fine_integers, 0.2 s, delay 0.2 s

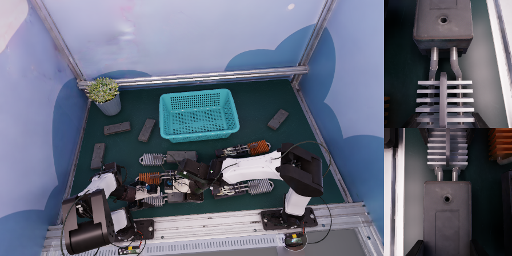R 107 83 60, 1 48 -88, 100 -2 1, 45. L 110 218 22, 0 -67 -75, -100 2 -2, 52. Camera -193 48 936, 57 -1 -82, -7 -100 -3
10709,8293,6032,-19608,-19249,-5098,4542,10974,21804,2176,17736,-18245,6918,5217

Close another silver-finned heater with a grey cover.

10634,8120,5708,-19640,-19274,-5025,6634,10968,21811,2170,17747,-18235,6915,3568
